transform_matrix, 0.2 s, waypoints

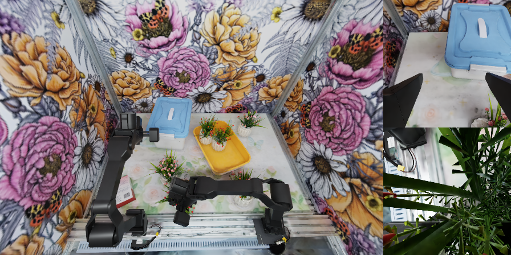R 73 124 70, -6 41 -91, 98 -17 -14, 10. L 350 302 276, 75 0 -66, 0 -100 0, 86. Camera -141 89 882, 65 -3 -76, -2 -100 2
right matrix: 0.213 0.975 -0.056 0.073 0.897 -0.172 0.407 0.124 0.387 -0.137 -0.912 0.070; gripper: 0.010
left matrix: 0.658 0.003 0.753 0.350 0.000 -1.000 0.004 0.302 0.753 -0.002 -0.658 0.276; gripper: 0.086

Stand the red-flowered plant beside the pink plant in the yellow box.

right matrix: 0.206 0.977 -0.050 0.081 0.894 -0.167 0.416 0.123 0.398 -0.130 -0.908 0.157; gripper: 0.000
left matrix: 0.657 0.004 0.754 0.350 0.001 -1.000 0.004 0.302 0.754 -0.001 -0.657 0.277
